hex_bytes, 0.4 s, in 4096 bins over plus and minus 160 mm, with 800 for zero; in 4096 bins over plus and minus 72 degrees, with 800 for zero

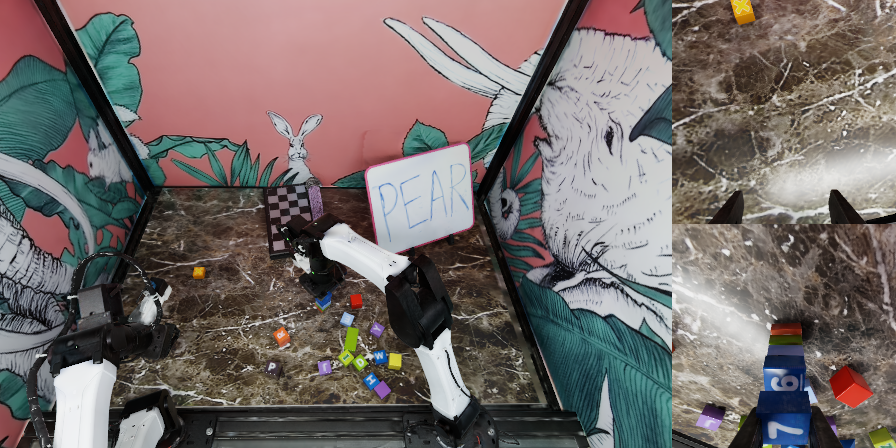R -12 815 433, 2 100 -2, 73 0 68, 28. L -359 761 304, 9 88 47, 98 1 -20, 54. Camera 910, 2 78 63, 100 -2 0

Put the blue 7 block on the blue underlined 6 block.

7FF80086C800805800CE08008008008008008006B2
